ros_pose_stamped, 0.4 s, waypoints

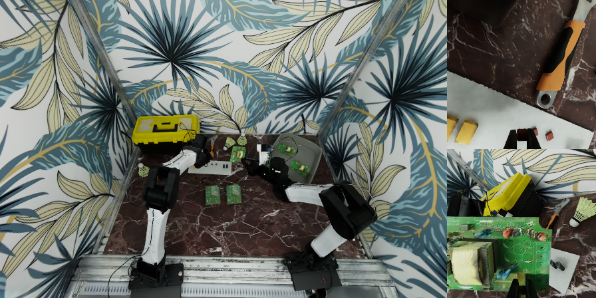R 405 -80 180, 74 65 -17, 44 -67 -60, 7. L 516 103 41, 44 -22 -87, 32 -87 38, 8. Camera -93 67 887, 63 -6 -78, -9 -100 1
right_pose: {position: {x: 0.4047, y: -0.0796, z: 0.1800}, orientation: {x: -0.766, y: -0.021, z: -0.496, w: 0.408}}
right_gripper: {position: 0.0072}
left_pose: {position: {x: 0.5156, y: 0.1031, z: 0.0414}, orientation: {x: 0.945, y: 0.204, z: 0.200, w: 0.158}}
left_gripper: {position: 0.0085}

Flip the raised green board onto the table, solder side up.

right_pose: {position: {x: 0.4016, y: -0.0642, z: 0.1757}, orientation: {x: -0.704, y: -0.045, z: -0.386, w: 0.595}}
right_gripper: {position: 0.0000}
left_pose: {position: {x: 0.4889, y: 0.1014, z: 0.0530}, orientation: {x: 0.950, y: 0.228, z: 0.122, w: 0.177}}
left_gripper: {position: 0.0177}
